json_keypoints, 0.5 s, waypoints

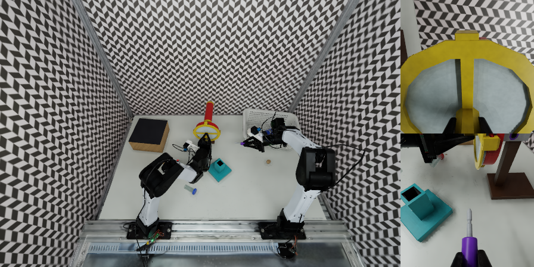R 392 -177 144, 16 86 -49, 99 -17 3, 14. L 427 37 166, 99 -13 2, 0 10 99, 22. Camera -118 68 881, 62 0 -79, 0 -100 0
{"right": {"points": [373.1, -280.3, 202.7, 375.3, -174.6, 143.5, 409.0, -180.3, 144.4]}, "left": {"points": [308.1, 51.9, 163.8, 427.0, 38.8, 186.5, 427.2, 34.6, 145.1]}}

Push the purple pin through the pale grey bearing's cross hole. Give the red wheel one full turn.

{"right": {"points": [485.3, -198.0, 228.0, 491.3, -92.9, 169.6, 511.0, -96.2, 169.1]}, "left": {"points": [307.6, 52.3, 164.7, 426.7, 38.1, 176.1, 426.6, 36.1, 156.2]}}
